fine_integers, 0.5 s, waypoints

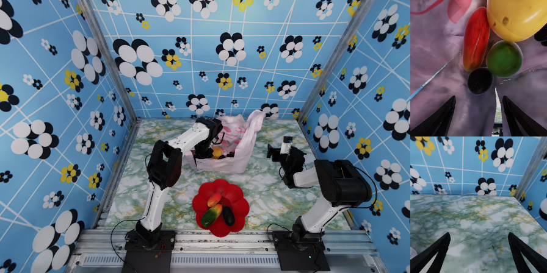R 423 -312 115, 97 -2 -24, -2 -100 2, 92. L 366 116 110, 11 25 -96, -69 -68 -26, 77. Camera -136 78 842, 65 0 -76, 0 -100 0
42296,-31181,11526,24561,-27,19171,9220,36632,11577,10992,-26528,10836,-140,7737

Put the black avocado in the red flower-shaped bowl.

42302,-31177,11543,24557,-26,19179,9220,36874,12744,4732,-27293,10692,531,7650
